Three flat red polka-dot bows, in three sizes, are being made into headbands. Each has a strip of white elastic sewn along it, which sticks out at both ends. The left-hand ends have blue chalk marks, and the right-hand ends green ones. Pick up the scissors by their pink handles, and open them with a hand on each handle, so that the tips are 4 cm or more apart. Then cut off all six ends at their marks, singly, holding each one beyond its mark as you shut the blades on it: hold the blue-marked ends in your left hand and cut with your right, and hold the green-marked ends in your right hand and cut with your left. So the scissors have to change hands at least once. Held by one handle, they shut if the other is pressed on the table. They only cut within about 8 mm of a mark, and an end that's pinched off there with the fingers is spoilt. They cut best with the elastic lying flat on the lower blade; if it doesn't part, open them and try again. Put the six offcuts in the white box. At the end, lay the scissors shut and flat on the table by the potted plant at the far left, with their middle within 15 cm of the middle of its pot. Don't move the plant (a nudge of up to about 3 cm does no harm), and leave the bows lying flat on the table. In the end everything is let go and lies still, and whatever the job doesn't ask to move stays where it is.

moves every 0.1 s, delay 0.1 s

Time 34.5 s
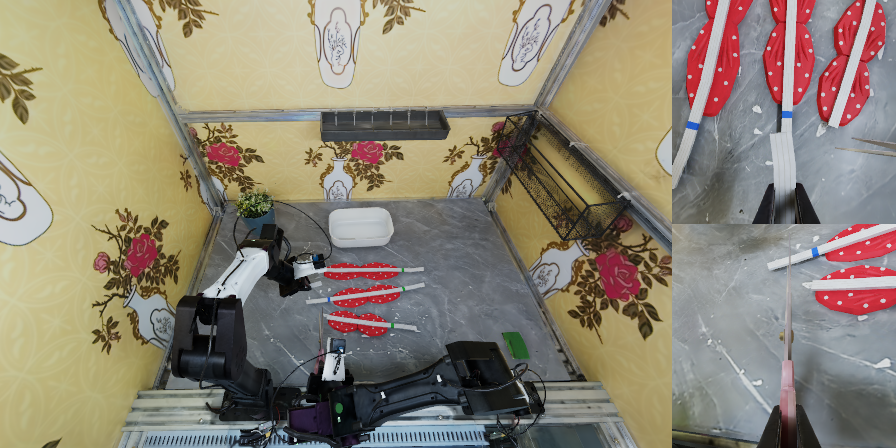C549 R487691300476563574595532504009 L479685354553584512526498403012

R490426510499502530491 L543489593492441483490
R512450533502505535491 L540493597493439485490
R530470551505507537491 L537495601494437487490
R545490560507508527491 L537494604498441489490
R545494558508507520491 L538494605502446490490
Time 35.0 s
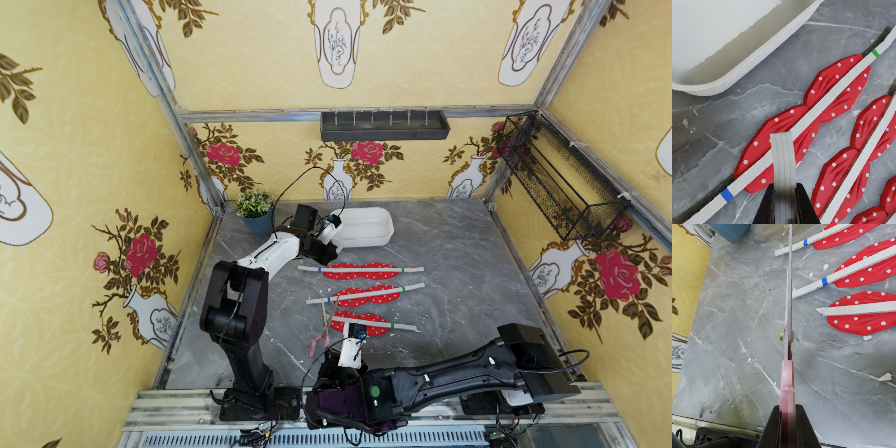C549 R495679306463557574585553502009 L498685382550580534577478440012

R522484538508504518491 L536496603504460493490
R506478523507502516491 L534501600504473496490
R493473512505501515491 L527513587502483499490
R494474509505501512491 L520526571500489502490
R498477508504502510491 L508545543495492505490
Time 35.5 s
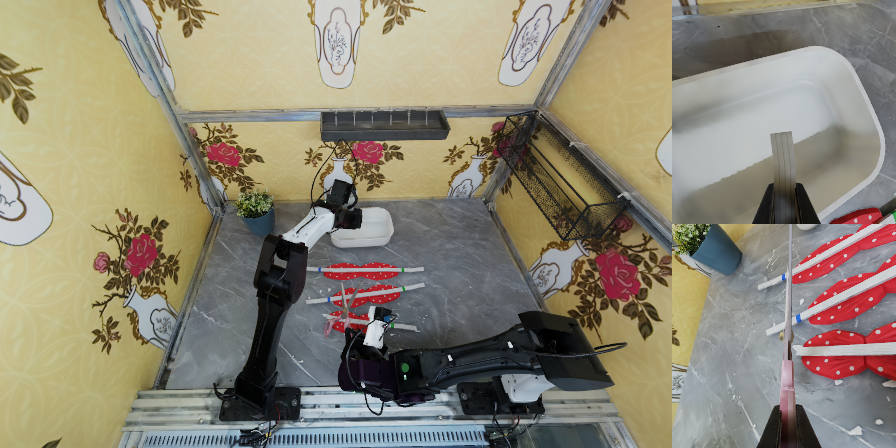C549 R505682317461550577579561501009 L516686419542576551590471468012

R500479507504502508491 L502557523492494507490
R501480508504502507491 L495555508492495507490
R502481508504502507491 L494545505495496506490
R501483507503502506491 L494525507499496504490
R501488506502502504491 L497512510502497503490
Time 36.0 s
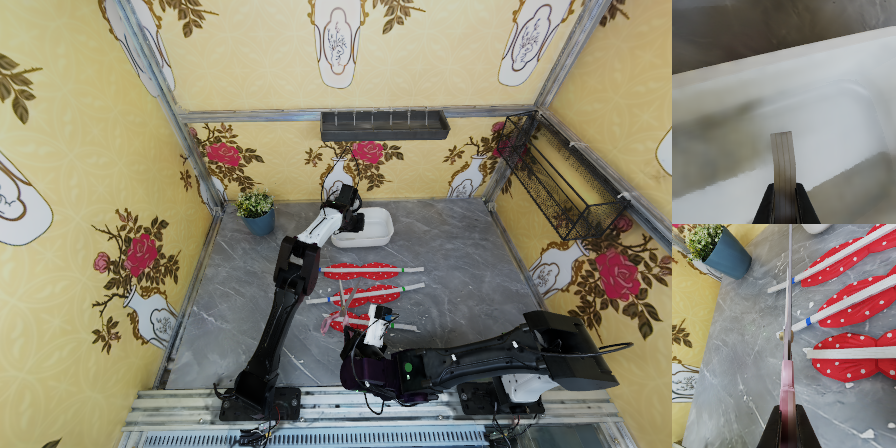C549 R504679318458547578576565502009 L517703424536583543593473474012

R500495504 L497508511503497502490
L498507512504497502490
L498508512504497502490
L498507512504497502490
L498506511504497501490
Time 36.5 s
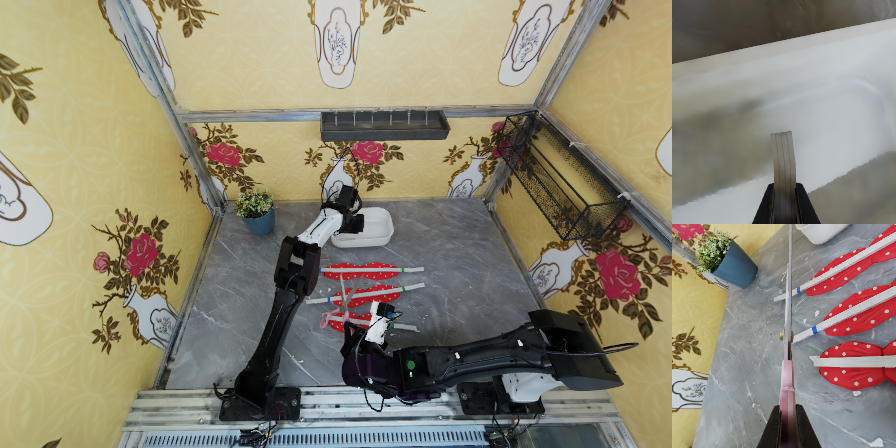C549 R504676319458544579574567502009 L517705424534584542593474475012

L499502509503498501490
L500498507503499500490
L501497504
L501498501
hold
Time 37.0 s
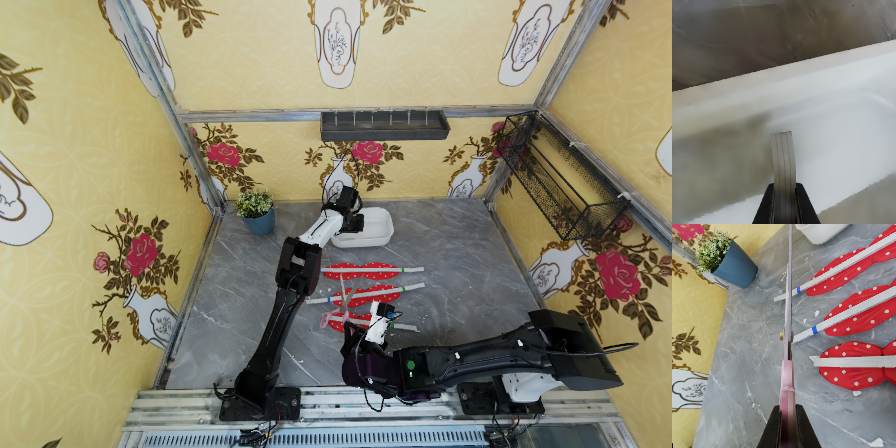C549 R504676319458544579574567502009 L516706427532583546594476476012

hold
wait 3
L500501499499500500514
L500501499499500500513
L500497499499500500511
L500492498
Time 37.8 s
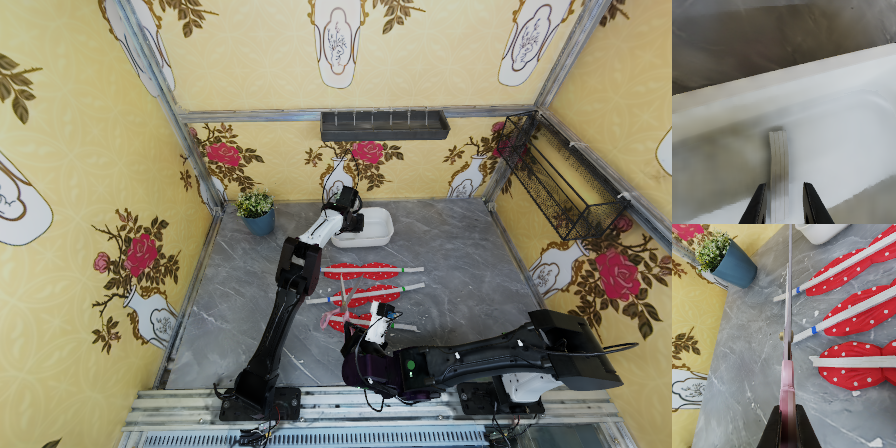C549 R504676319458544579575566502009 L516706427532583546594476476023

L499474497500501500500
L497457495501502501500
L488441477503513503500
L480430459505524505500
R505503496498499495491 L470437435507534507500
